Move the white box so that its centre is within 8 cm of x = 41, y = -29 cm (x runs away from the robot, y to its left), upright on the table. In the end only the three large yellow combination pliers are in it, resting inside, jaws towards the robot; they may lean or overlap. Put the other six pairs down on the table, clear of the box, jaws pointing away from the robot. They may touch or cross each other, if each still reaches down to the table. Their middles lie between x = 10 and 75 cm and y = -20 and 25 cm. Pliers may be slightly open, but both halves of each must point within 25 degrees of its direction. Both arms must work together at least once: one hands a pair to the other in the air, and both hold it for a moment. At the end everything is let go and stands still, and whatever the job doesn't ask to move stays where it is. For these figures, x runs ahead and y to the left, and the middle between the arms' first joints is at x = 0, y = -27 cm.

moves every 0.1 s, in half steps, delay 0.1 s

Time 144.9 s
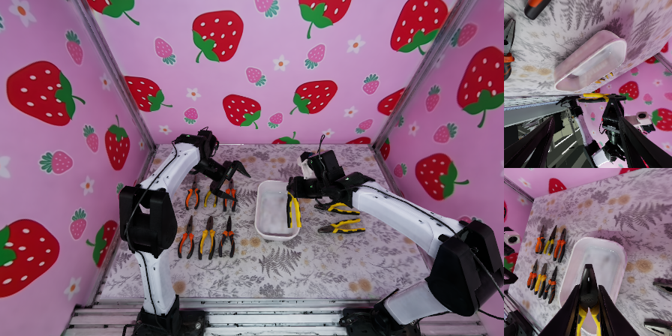C551 R533662353452573549587542524028 L492656349576564485548462579087

R429334514592450568490 L522446524418468447500
R431332508597448566490 L516456522426472454500
R433328500602448563490 L512464516435476461500
R439332496606448558490 L508480507450484472500
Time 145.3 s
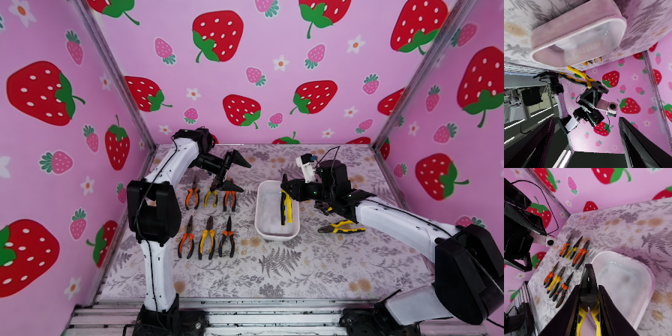C551 R527658354428545553570553549028 L495648353589541482529479593087

R440346490607448552490 L505492506464490481500
R445358481607448546490 L501504504474494488500
R450360472610450543490 L498510506478496491500
R454354465613450539490 L498514506479496493500
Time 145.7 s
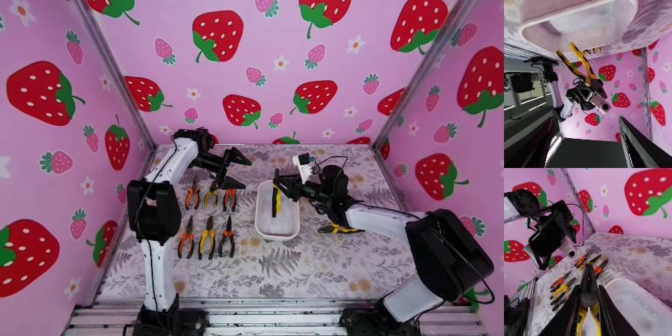C551 R519653356413514547548544576028 L496644353593533482524487596087

R461352458617452536490 L496516505481496494500
R469352459608460531490 L496516505481496494500
R477352459600468529490 L496516505483496495500
R490366459581478523490 L496516505483496493500
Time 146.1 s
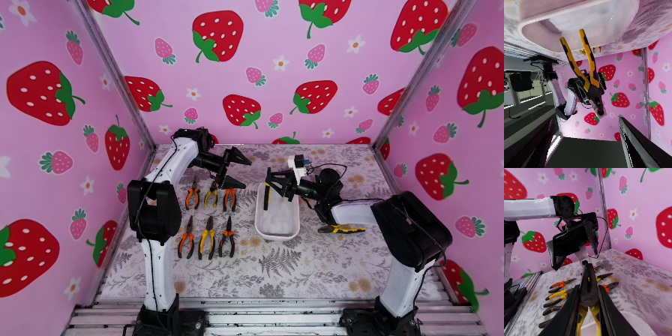C551 R512648355405492530527521594028 L496644353593532482523488596087

R497388463561486519490 L496516505483498493500
R503410470546490514490 L496516505483498493500
R503422476538494512490 L497518503483498493500
R504426480536496511490 L497518503485498493500
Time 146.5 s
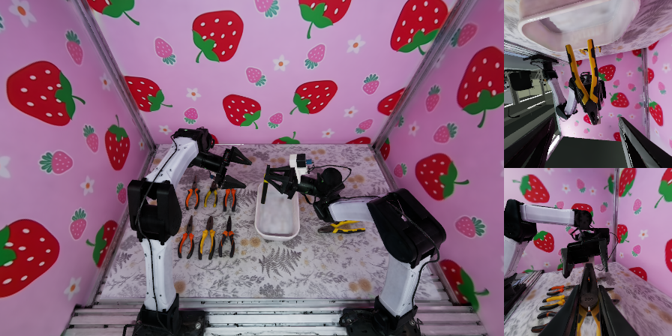C551 R511642353404483521520507598028 L496644353593532481523489597087

R503428482534496513490 L497518503485498493500
R503428482534496513490 L497518503485498493500
R503428482532496512490 L497518503485498493500
R503430482532496512490 L497518503485498493500
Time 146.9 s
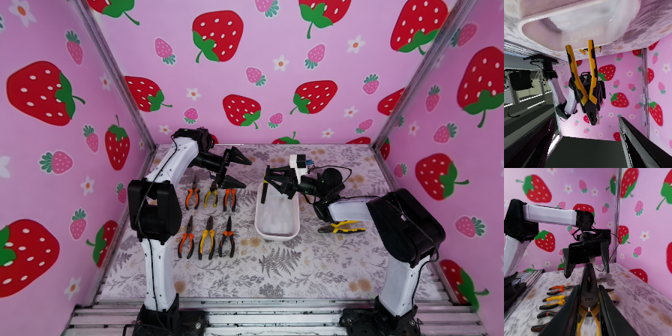C551 R511642353404483520519506598028 L496643353593532481523489597087

R503428482530498511490 L497518503485498493500
R503428484530498511490 L497518503487498496500
R503430484530498511490 L497512501490498497500
R505430485530498511490
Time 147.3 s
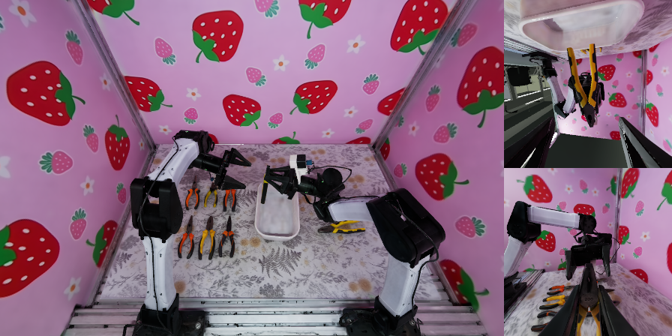C551 R511642353404483520519505598028 L496646354594529481522493597087

R505430485530498511490
R505430485530498511490
R503430484530498511490
R503430484530498511490
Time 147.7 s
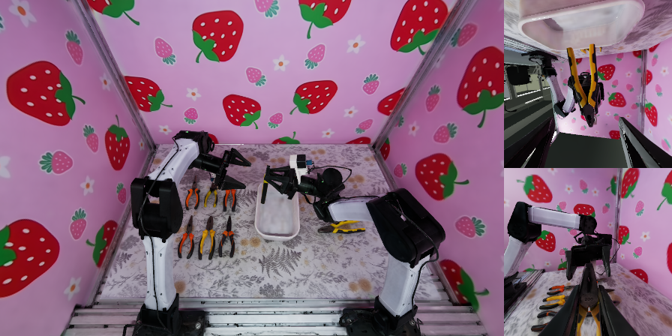C551 R511642353404483520519505598028 L496646354594528481522494597087

R505434485528498511490
R505438485526498510490
R505440485526498510490
R505440485524498510490
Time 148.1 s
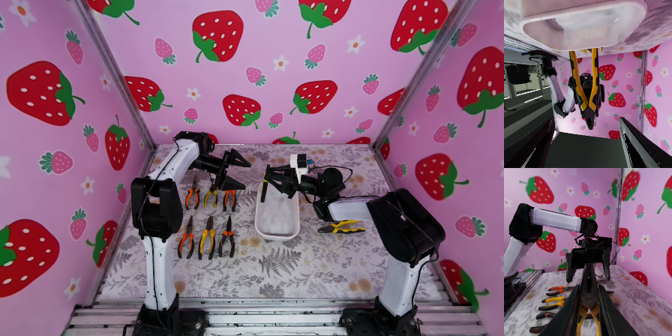C551 R511641353404481519519503598028 L496646354594528480522495597087

R504442487524498510490
R504442487524498510490
R504442487524500510490
R504444487524500510490
R504444487522500509490
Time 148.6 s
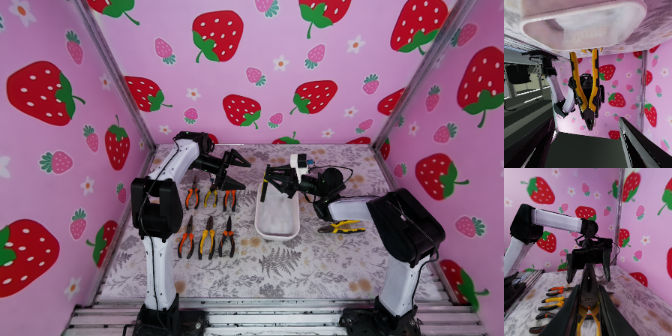C551 R511640352404481519519502598028 L496646354594528480522495597087

R504444487522500509490
R497442489522500509490
R490438491522500509490
R475432494522500509490
R459428496520500508490
R448430499519502508490
R451438504515504507490
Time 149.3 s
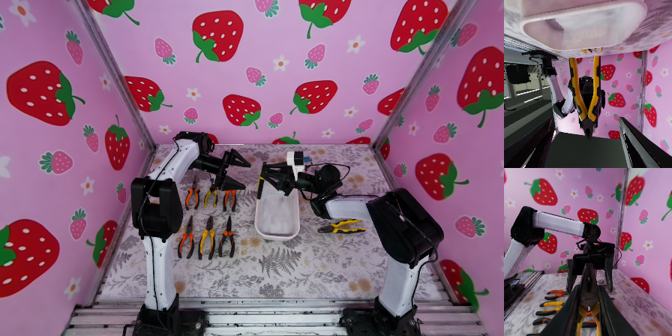C551 R507636352403479516517499599028 L496646354594528480522495597087

R467448506513506506490
R474456511511506505490
R478458510511506505490
R477456507512506508490
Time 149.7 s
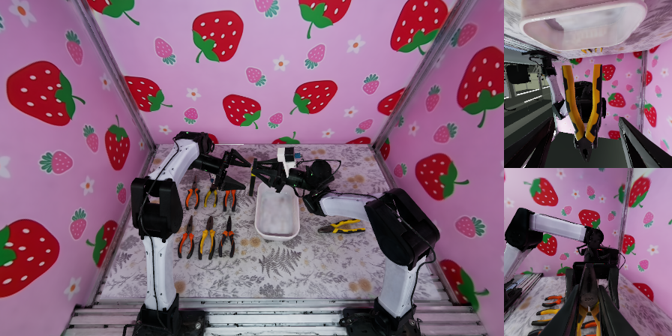C551 R500633353403480516516498599028 L496646354594528480522495597087

R479454502512504508490
R483452501514504509490
R485450502514504509490
R485450502516504509490
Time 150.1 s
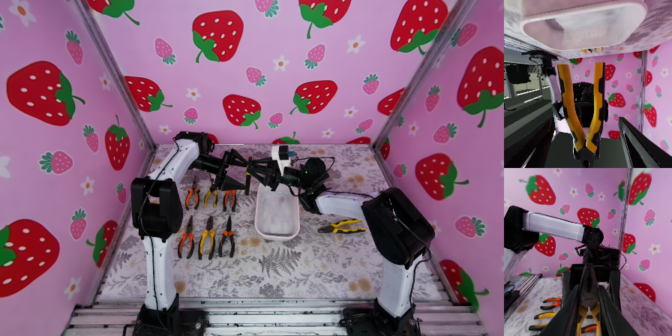C551 R497633354403480516517499599028 L496646354594528480522495597087

R485448500516504509490
R488450498514504509490
R493452496514504509490
R497452495516504509490
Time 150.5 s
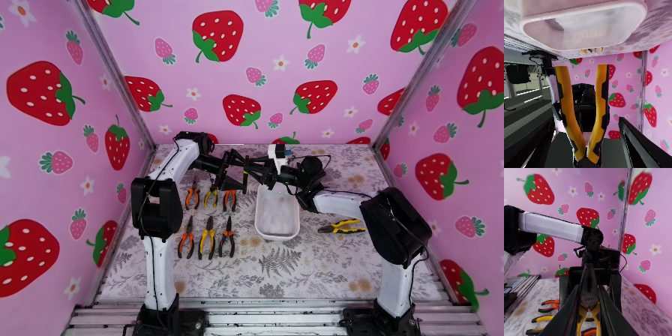C551 R495632355403481517517499599028 L496646354594528480522495597087

R499452496516502509490
R502450494516502509490
R500450494516502509490
R502450494515502511490
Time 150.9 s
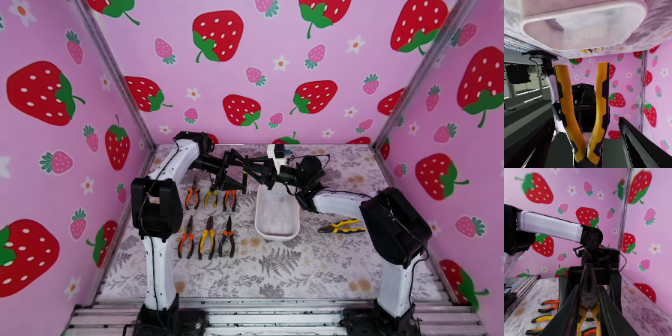C551 R494632355403481517518500598028 L496646354594528480522495597087

R502450494517502512490
R502448494517502512490
R502448494517502512490
R502446492517502512490
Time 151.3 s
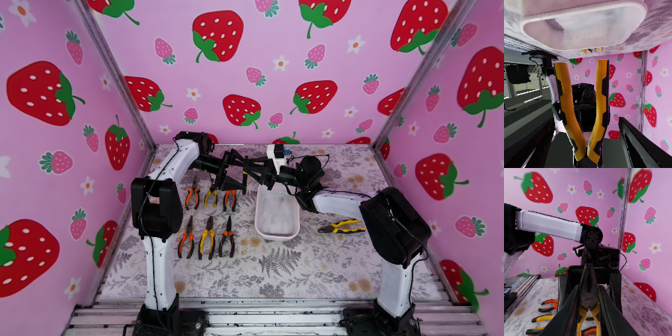C551 R494633355403482517518500598028 L496646354594528480522495597087

R502446492517502512490
R502446492517502512490
R502446492517502512490
R502446492517502512490
R502448492517502512490
R502454492516502509490
R502466492513500506490
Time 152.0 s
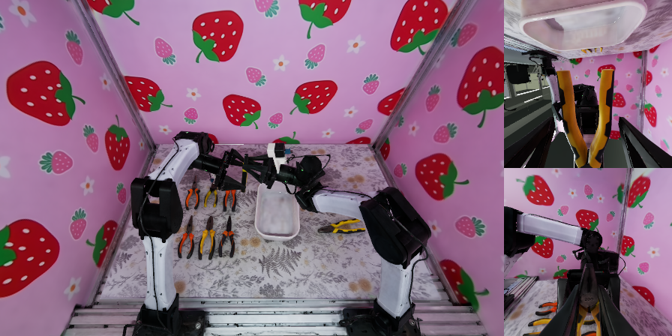C551 R494630355404479517518497598028 L496646354594528480522495597087

R504474495507500504490
R504476495507500504490
R504478493507500504490
R504478493507500504490
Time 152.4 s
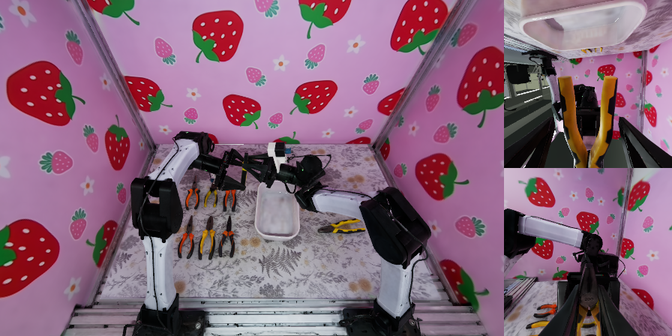C551 R494629355404478517518496598028 L496646354594528480522495597087

R504480495505500504490
R504482495
R504482495
R504482495
R504482495 L500500500500500500460
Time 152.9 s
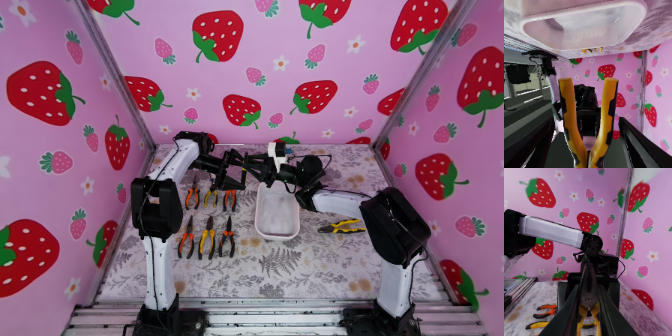C551 R494629355404477517518495598028 L496646354594528480522495597087

R504482495 L500500500500500500460
R504482495 L500500500500500500460
R503482497506502502490 L501500498500500500460
R503484497 L500500500500500500460
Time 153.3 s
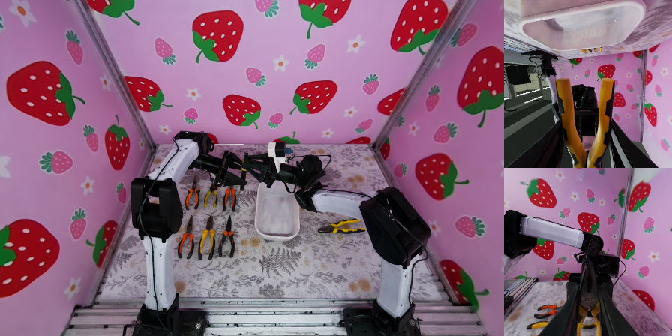C551 R494629355404477516518495598028 L496646354594528481522494597054

R505484497 L500500500500500500460
R505484497
R504484499
R505484497
R505484497
R504484499
R504484499
R505484497
R505484497
R504484499
R504484499
R505484497
R505484497
R504484499506502502523
R505484497506502502523
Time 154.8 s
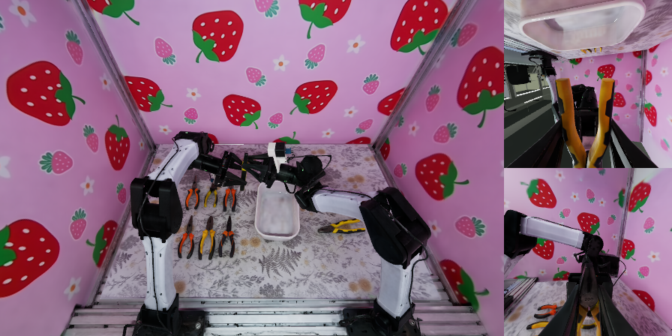C551 R494628355404477516518495598029 L496646354594528481522494597054

R505484497504502501520
R500506500
R497530503490500493500
R494542506486498490500
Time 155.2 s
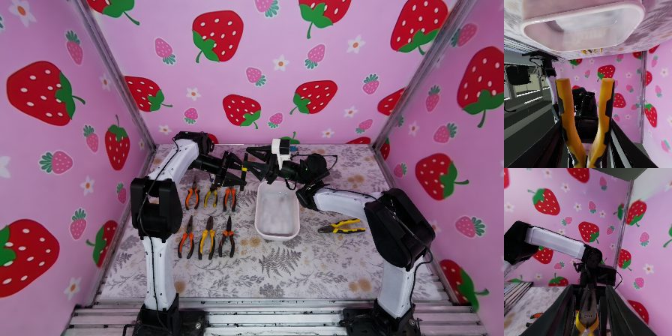C551 R495621354406470515520488597049 L495646354594529481522494597054

R501548504485498489500
R509552505485498489500
R544568499485498489500
R576584490483496488500
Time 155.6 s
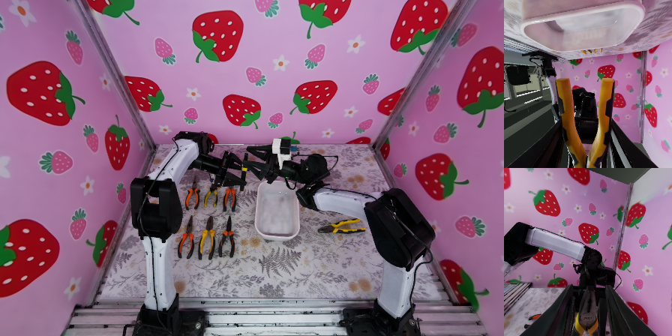C551 R496620353406469515520487597049 L495646354594529481522494597054

R599594485477496487500
R602588481472496489500
R590576471457494491500
R582570471444496491500
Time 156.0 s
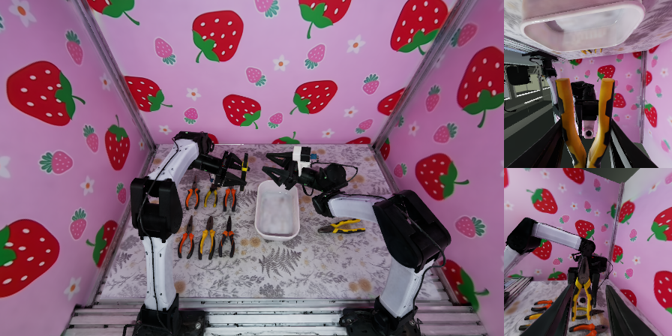C551 R512628353407471521524490596049 L495646354594529481522494597054

R573568472425500492500 L509508497506506506490
R567572479413502492500 L517520493513512512490
R557586484398506491500 L528544485525524527490
R552602493390510491500 L538568478536534540490
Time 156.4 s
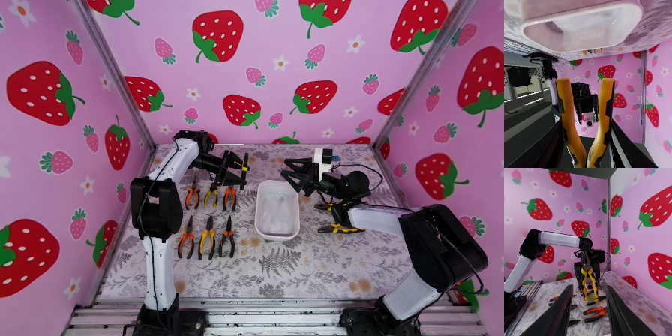C551 R525627348408475529527510596049 L496646354593531480524491597054

R547616498383514491500 L541584475543540551490
R547626498381518492500 L536590478546544554490
R545636497379522492500 L524582489552544556490
R546642493379524492500 L516574496554546554490
